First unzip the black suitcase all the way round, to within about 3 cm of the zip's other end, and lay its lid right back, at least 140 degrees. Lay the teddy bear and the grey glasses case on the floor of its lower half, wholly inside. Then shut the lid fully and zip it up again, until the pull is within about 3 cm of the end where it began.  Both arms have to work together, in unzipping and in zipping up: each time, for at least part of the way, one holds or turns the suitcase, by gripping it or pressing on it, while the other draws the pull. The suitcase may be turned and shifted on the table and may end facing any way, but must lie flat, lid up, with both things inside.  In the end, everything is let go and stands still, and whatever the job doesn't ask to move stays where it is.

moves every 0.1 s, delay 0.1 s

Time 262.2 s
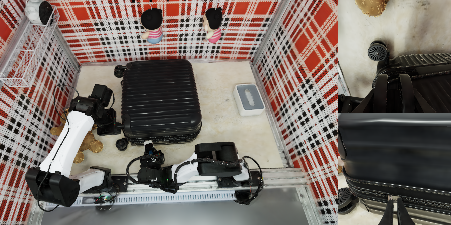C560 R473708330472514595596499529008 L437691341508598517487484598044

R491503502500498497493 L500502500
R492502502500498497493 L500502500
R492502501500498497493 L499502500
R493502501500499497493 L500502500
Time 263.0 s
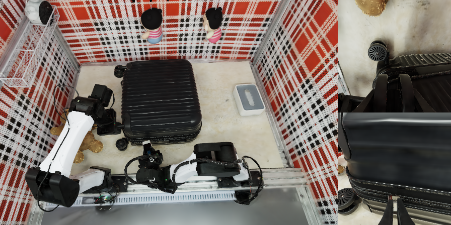C560 R471708330472514595596499529008 L437691341508598517487484598044

R497502502500499497493 L500502500
R501501500501499497514 L500501500
R505499499502500498506
R507499496502498498514 L500501500500499500528
R511500493502498499506 L500501500500499500528
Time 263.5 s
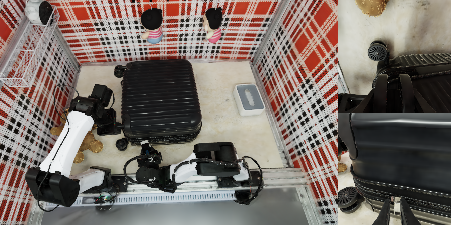C560 R469708330469514594595497532017 L437691341508598517487484598045

R517500483500494499509 L499485499501500500526
R523497475499490499505 L498466503505504501500
R520493476499492501500 L498464506507505501500
R522468484501493500500 L498459507510506500500
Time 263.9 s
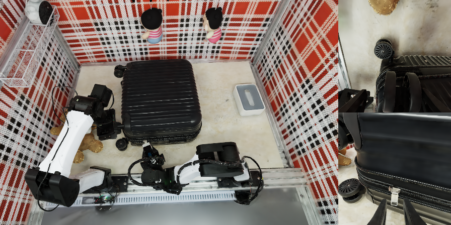C560 R472709326461516591591494540026 L437688339509598515481487597071

R525450494503495497500 L498458504510506500500
R532445502504495494500 L497463505510511501500
R531451507504495492500 L496473506510516503500
R530467510504495487500 L495487505508520505500
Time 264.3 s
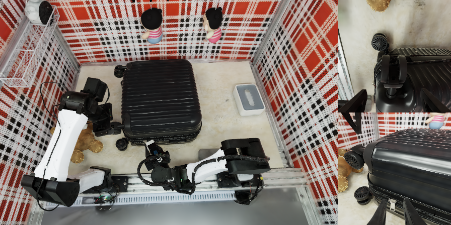C560 R476690323451513586587497549026 L437678339511597520481482597071

R525490509503497485500 L496490506508519505500
R527494511503496484500 L497489508510521505500
R529492513502495484500 L497489508511522505500
R534486517502494485500 L496488508511524506500
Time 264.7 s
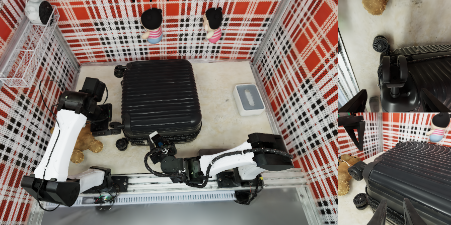C560 R480679327447514583583490555026 L436678338511598519493482598071

R528489513501496488500 L496489509511521505500
R528495513501494487500 L497490509510522505500
R528502516500492484500 L497490509510523505500
R532499521499491484500 L497490509511524506500
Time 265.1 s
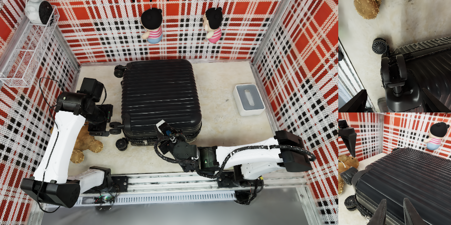C560 R487669333442516580578483560026 L436677338511597520506479598071

R528500516498493488500 L497490509511521505500
R527505512496491487500 L497490510511522505500
R528508513495489487500 L497490510511523506500
R534506517494487487500 L497491510511524506500
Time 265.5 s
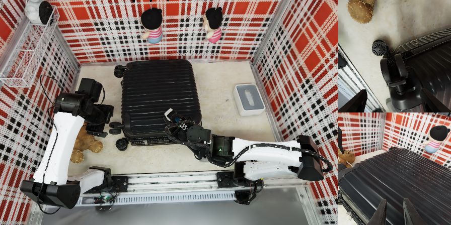C560 R496665341438522576572476565026 L436677338512597521520477595071

R528504512494490491500 L497491510511521506500
R526508505492488491500 L497490511511522506500
R527516501489487491500 L497490511511523506500
R537519505487488491500 L497491511512524506500
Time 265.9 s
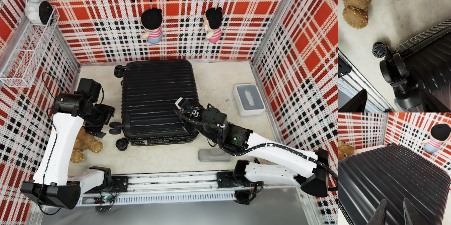C560 R506663349434529569564473572026 L436676338513597522534475591071

R530515501489490493500 L497490511511521505500
R526517495488489496500 L497490511512522505500
R527522494486488497500 L497490511512523506500
R536525497484490498500 L498490511513524506500
